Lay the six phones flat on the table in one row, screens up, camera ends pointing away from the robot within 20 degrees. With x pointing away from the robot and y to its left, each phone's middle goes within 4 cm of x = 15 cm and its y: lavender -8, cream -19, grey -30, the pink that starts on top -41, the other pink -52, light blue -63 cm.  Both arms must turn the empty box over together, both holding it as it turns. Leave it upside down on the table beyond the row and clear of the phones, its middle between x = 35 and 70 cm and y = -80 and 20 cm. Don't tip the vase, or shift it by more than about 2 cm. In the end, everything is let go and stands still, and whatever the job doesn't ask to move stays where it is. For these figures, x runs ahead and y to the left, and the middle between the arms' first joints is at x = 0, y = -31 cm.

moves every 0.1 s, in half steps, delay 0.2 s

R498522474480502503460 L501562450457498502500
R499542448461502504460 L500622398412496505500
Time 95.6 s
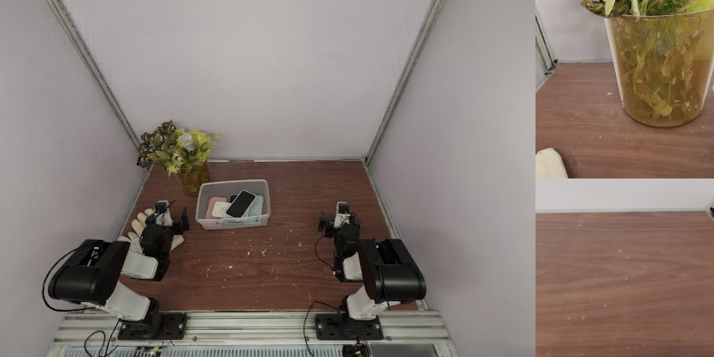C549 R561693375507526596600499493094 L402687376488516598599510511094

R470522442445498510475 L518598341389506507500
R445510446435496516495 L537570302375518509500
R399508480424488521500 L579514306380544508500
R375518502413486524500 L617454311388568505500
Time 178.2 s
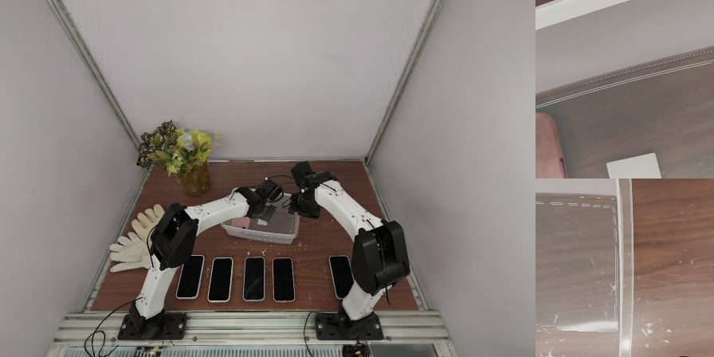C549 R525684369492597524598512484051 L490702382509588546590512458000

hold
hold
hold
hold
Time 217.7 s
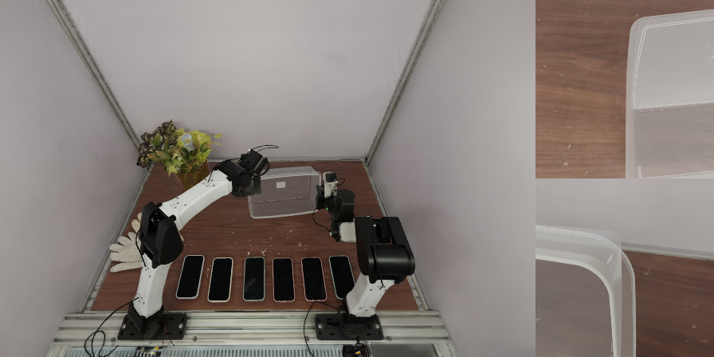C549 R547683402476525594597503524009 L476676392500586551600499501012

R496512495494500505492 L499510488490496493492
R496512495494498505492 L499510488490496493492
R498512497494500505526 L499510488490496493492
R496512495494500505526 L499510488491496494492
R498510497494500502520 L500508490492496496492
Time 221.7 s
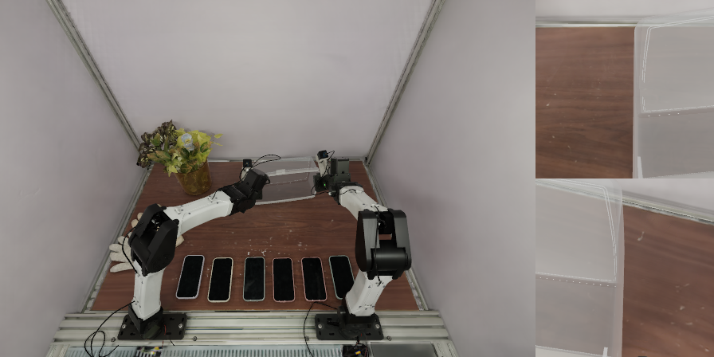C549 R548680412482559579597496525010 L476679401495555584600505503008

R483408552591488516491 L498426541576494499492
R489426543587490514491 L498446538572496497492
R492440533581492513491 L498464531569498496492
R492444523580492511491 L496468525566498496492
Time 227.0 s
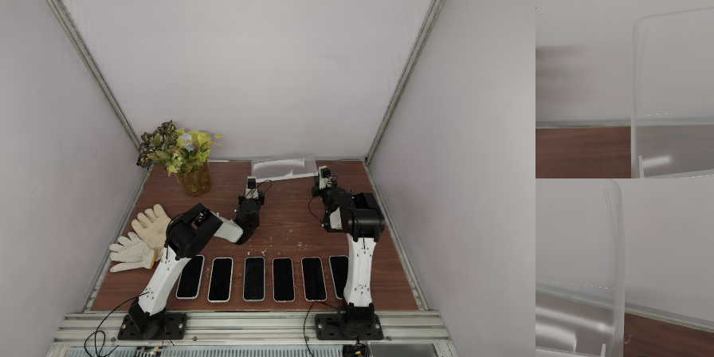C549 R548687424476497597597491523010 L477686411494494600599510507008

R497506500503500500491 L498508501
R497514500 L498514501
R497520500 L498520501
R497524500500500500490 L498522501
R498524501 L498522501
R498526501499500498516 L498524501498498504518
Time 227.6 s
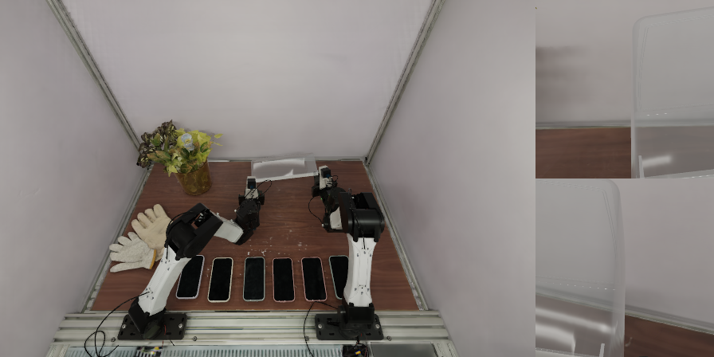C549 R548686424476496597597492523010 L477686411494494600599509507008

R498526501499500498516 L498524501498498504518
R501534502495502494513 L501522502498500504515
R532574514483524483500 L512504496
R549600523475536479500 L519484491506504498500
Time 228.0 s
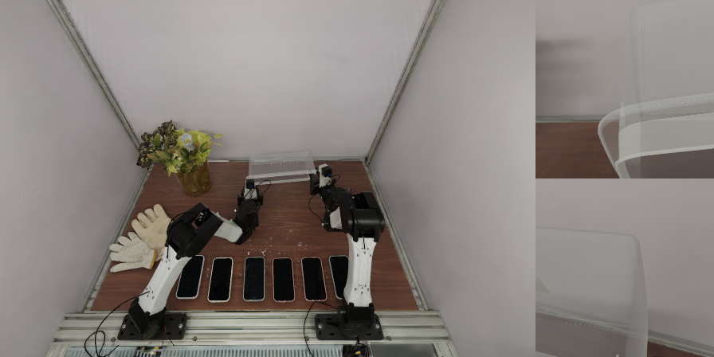C549 R543680422466487593594497534024 L475689411491496600599510509025

R554610527469542478500 L517476493508504497500
R562614524465546483529 L507486490504496492528
R567616518463550487529 L503496483501490487528
R567614503460550492515 L499512471495486484515
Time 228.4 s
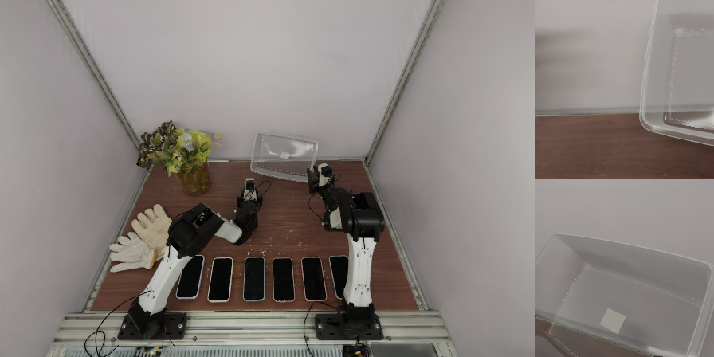C549 R540676421460481590592497540032 L474692412491497600599512509032

R566608492459550495500 L494524465492482479500
R560608484460544492500 L496536461487486482500
R556602479463540487500 L498546457483490487500
R555596477465536483500 L498554457481494494500
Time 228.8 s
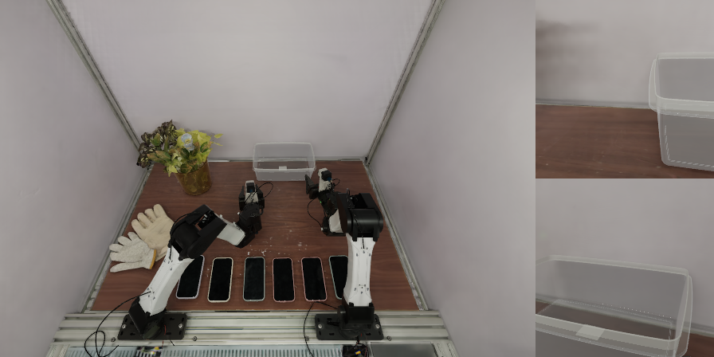C549 R543685419468491594594503533053 L475693408486499599599504514053

R554592475469532481500 L498552460480496497500
R552596477467530479500 L498552460479496495500
R554602475463530477500 L498556460478498497500
R556608474460528475500 L496556461473498497500
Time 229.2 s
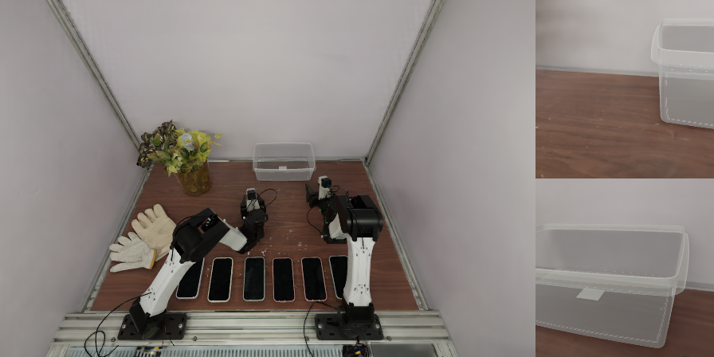C549 R544693414470500595595507530053 L476700403484507598599502516053

R556618472453528473500 L496552461472498498500
R556616472449526471500 L494544462469496498500
R553610471446526467500 L494534462468498496500
R553594471446524467500 L494532462462500498500
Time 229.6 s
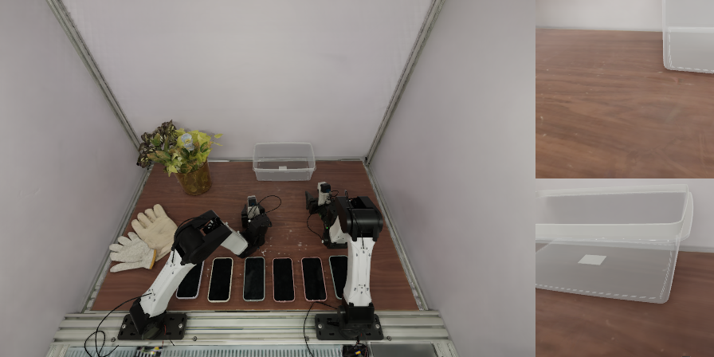C549 R544703409470513595595510529053 L477711397484520597599503516053

R553580471447522465500 L496532464458500501500
R554566473450522465500 L496524468458500501500
R554560473451520464500 L499514471463502500500
R556546472462520466500 L499504468473500500500
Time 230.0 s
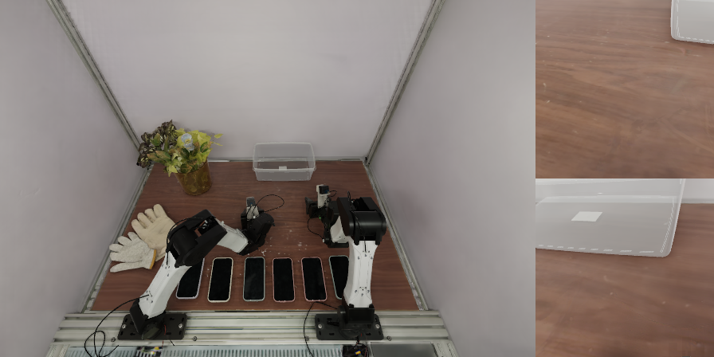C549 R544709407471529591596513527053 L476714394483534593598501517053

R555534470474518464500 L500496463480500500500
R555532457481518467500 L502492452487500502500
R559538442482518469500 L502490439491500504500
R561540428476518468500 L499480431492500506500
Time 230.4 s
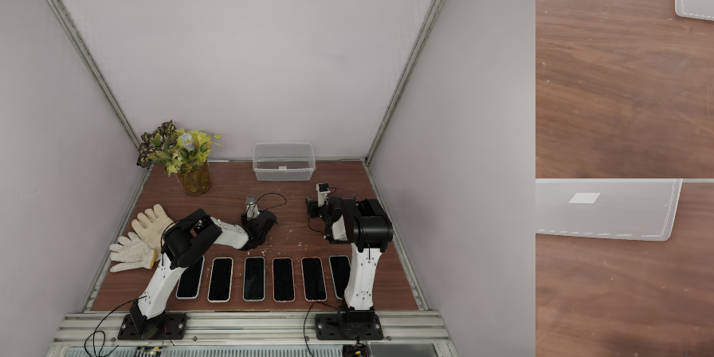C549 R544709405471538588596513526053 L477715392483543589598501518053

R563532427475518469500 L491470430491500509500
R559498435474516467540 L484436440493498510540
R556478437472516468540 L479404454495496511540
R552454452475514469521 L480374470499496508521
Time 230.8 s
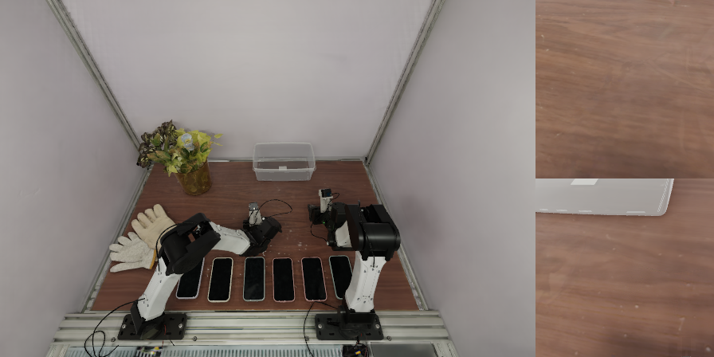C549 R546707395473542587596514524063 L480714382486548587599503515062

R551448461475514469500 L481362481502496506500
R551460475479516471500 L491374491506496501500
R550464491486516471500 L494394495507496500500
R549502489484516472500 L491434491506496501500
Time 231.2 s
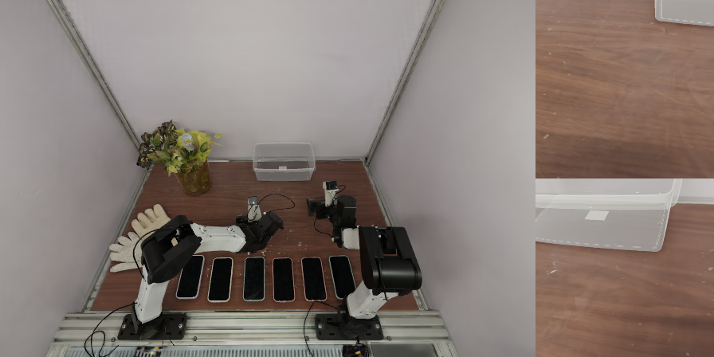C549 R547691392473540588596512524093 L480700379486549586599503514092

R549532486482516471500 L489462491502496503500
R548546485480518470500 L486474491502496503500
R548542487482518471500 L488474494502496503500
R549540489483518470500 L489472495504496502500
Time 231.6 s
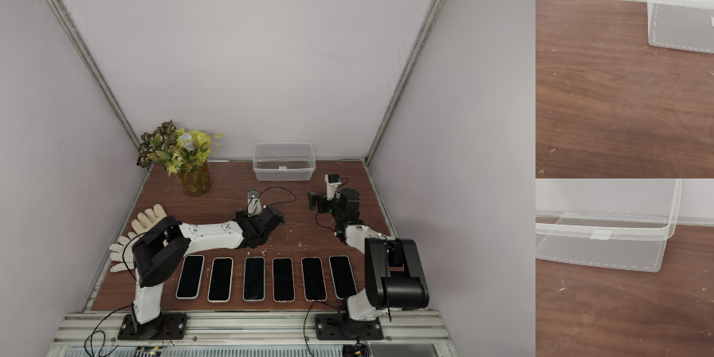C549 R547681393473538588596512524093 L481690379487548587599501514092

R549536489485516469500 L489472495504496502500
R546532491487516472500 L492472496506496501500
R541524495490514475500 L494476499504496499500
R534518495493512480500 L497486500
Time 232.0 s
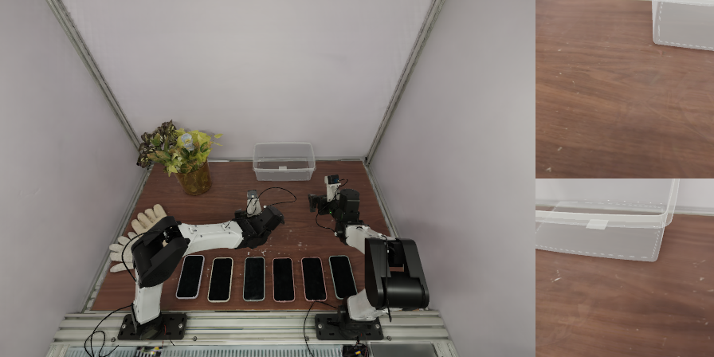C549 R548683392474542587597511523093 L480690378486548587599503515092

R526512498494510485500 L497496500
R519508499497508490500 L497504500
R510502500499506496500
R504500502
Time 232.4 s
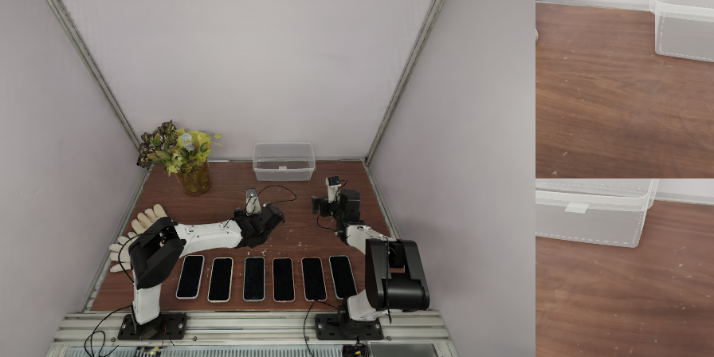C549 R552686391482547586598502519093 L480686378484546587599502516092

hold
hold
R496498501
R496498501
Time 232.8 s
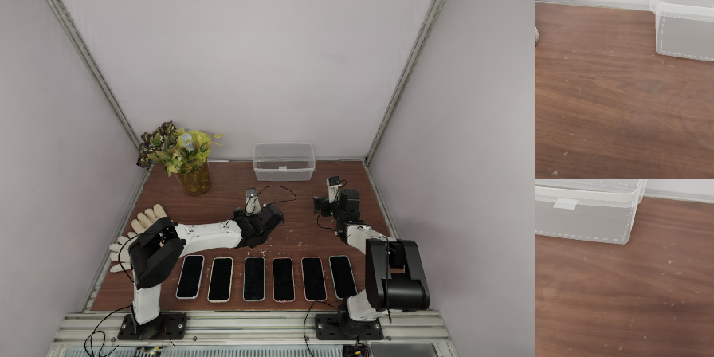C549 R553687391485548586599500517093 L480686378484546587599502517092

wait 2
R499504518495504504460 L493496500473508500460
R502510536489508505460 L484490502444514498460
R501510583481512509469 L472466506399520484470
R499522614473516510490 L455446506366522472490
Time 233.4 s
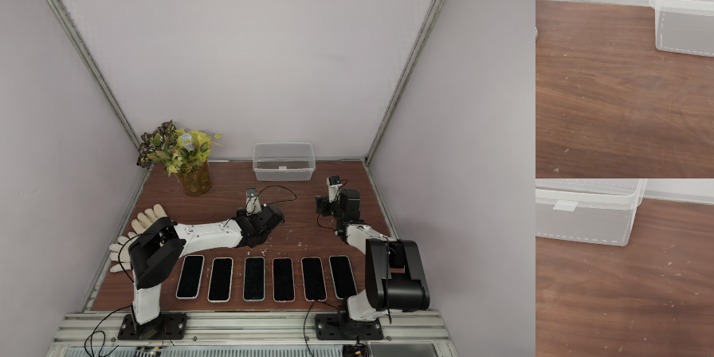C549 R553686391485548587599500517075 L480686378485548587599504516074

R493526634468516511495 L449460478358520468495
R489528634468516511500 L454512434357522473500
R491540623468516511500 L476580416390524491500
R491554610470514510500 L498594430428520503500
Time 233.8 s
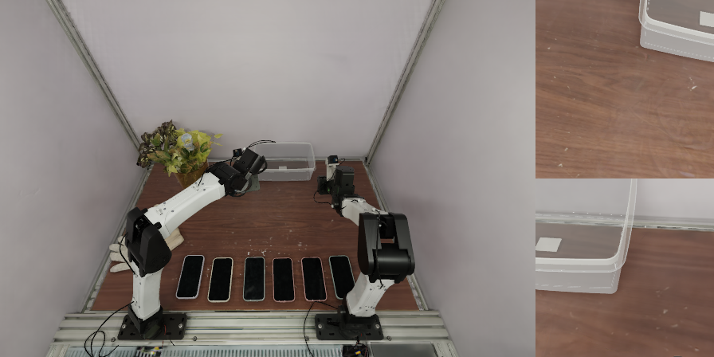C549 R554681414489551586599505510045 L474664391504581559598486512044

R493568599470514510500 L503568446459514505500
R491574593471512508500 L507536472478510501500
R491562576479508505500 L507528482486508501500
R489550560485506503500 L508526487488506501500
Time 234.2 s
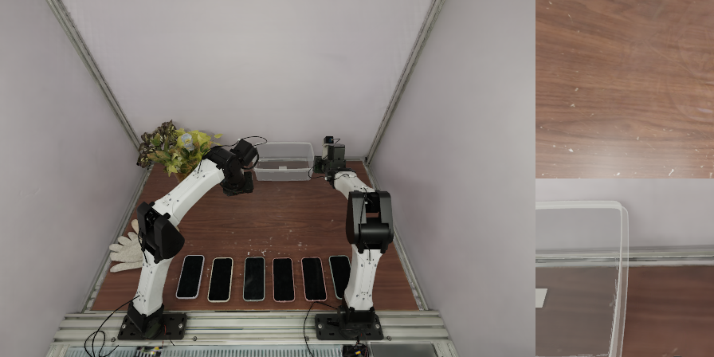C549 R553680437492555583599511503045 L471671385508595530599488510044

R492546526487502502500 L507526490488506501500
R493542508487502502500 L507524490490506500500
R494546495486500501500 L507524492491506501500
R494544495487500499500 L505520496493504500500
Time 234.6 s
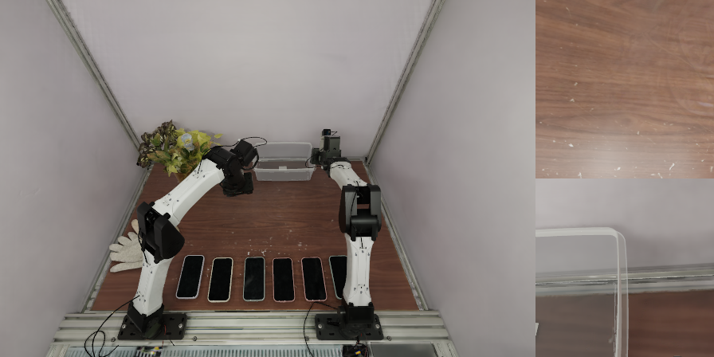C549 R552682447493556582599512500045 L472672383509596527599488509044

R493542498490500500500 L502514496
R493542498490500500500 L502506499
R493540498490500500500
R496528498493500500500
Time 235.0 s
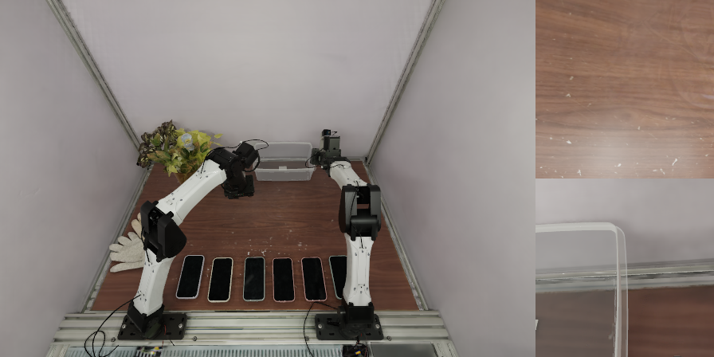C549 R552683447493558581599513500045 L473675383509597524599489507044

R499510498
R500496500
R501492502
R501492502
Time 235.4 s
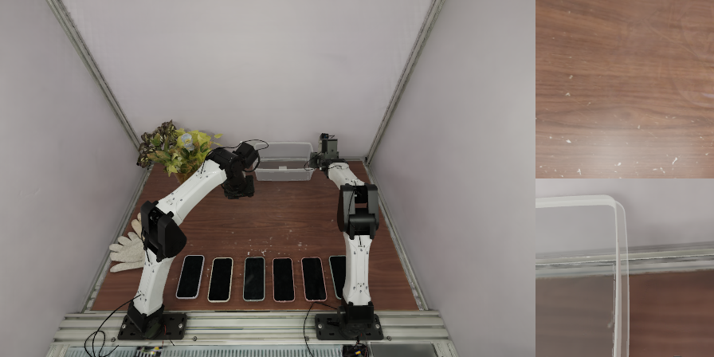C549 R551688446493562578599513499045 L473675382509597523599489507044

R501492502
R501492502
R501492502
R501492502
R501492502
R501492502
R501492502
R499500508500500500500
R497510512497500500500
R494526529
R491558539487498499500
R489582543484498499500
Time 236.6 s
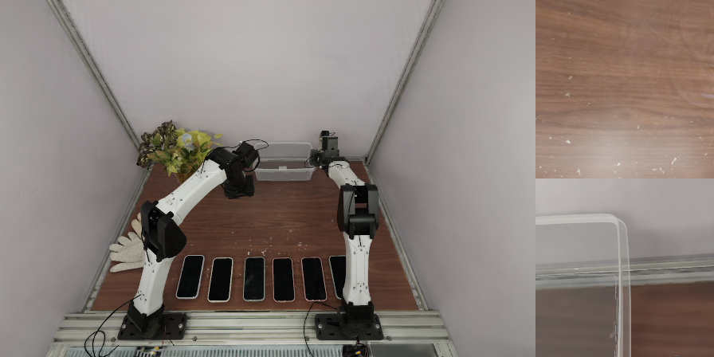C549 R551684449493559581599513500045 L473675383509597523599489507044

R488588541483498500500
R489574525486498501500
R491554519490498500500
R492540503492498499500
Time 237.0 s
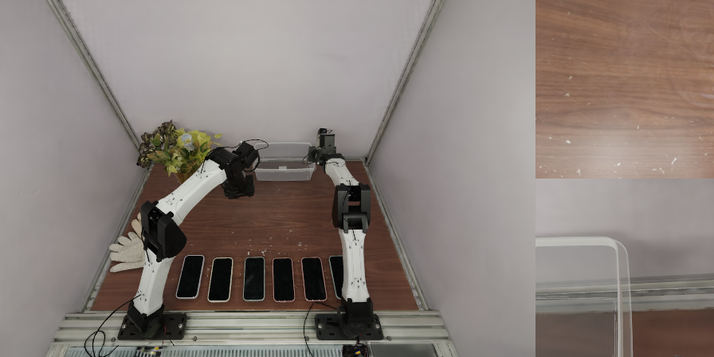C549 R551689457493559581599513500045 L473675383509597524599489507044

R493530500493498500500
R494532495492498499500
R494534495492498499500
R492538493492498499460
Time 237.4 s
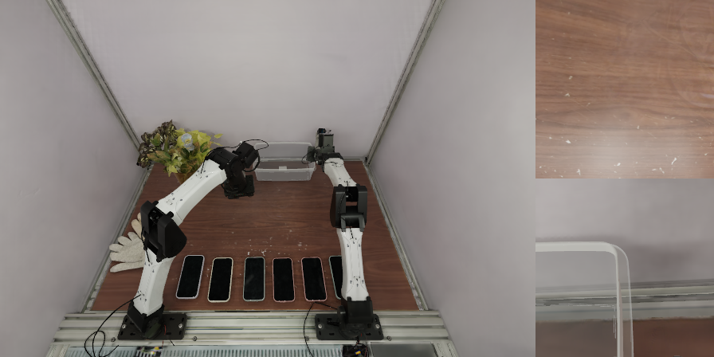C549 R551691460492559580599513500045 L473675383509597524599489507044

R492538493490498500460
R494536495492498499477
R498532494492500499500
R497532492492500499500
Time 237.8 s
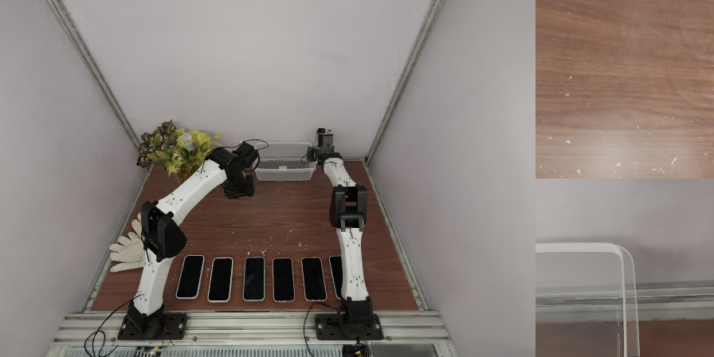C549 R550691460492559580599513500002 L473675383509597524599489507044

R497532492493500500500
R497524490493500500499
R498516487494500499499
R498502477496498501499
R497486465497498500499
R495474432497498500499
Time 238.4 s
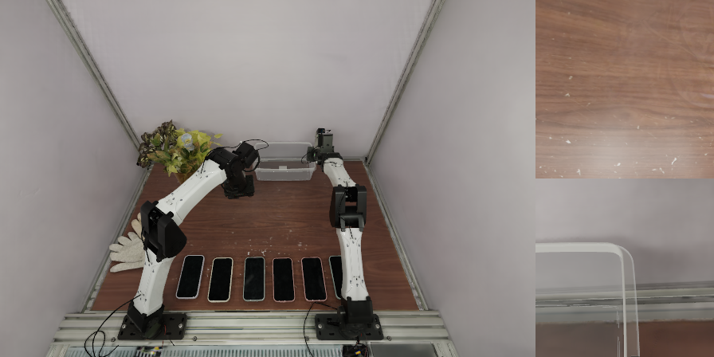C549 R550691461492559581599513500002 L473675383509597524599489507044

R495462405497496500499
R492460374496494501499
R493454364498492501499
R492460360498492501499
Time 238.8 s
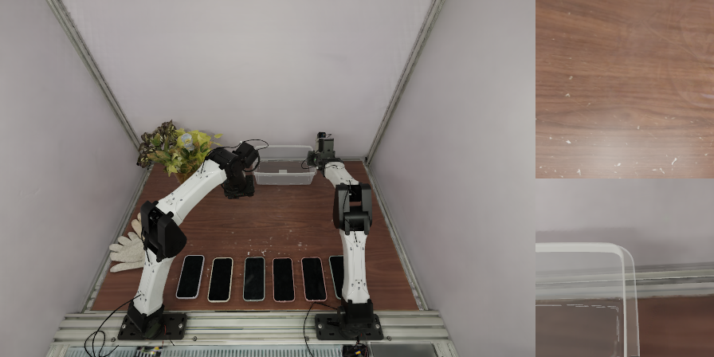C549 R550691451493559580599512500002 L473675383509597524599489507044

R490462361501492502499
R491464358504492502499
R489468352504492502499
R489470357504492502499
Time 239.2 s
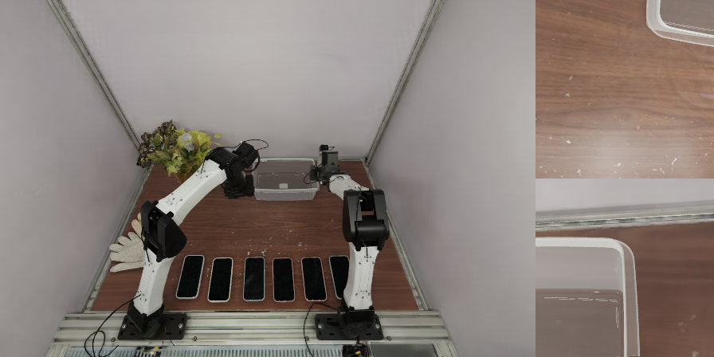C549 R549691428492564577599512501002 L473675383509597524599489507044

R489472367504492502499
R491480383505492504499
R491488393507492502499
R492498414507492502499
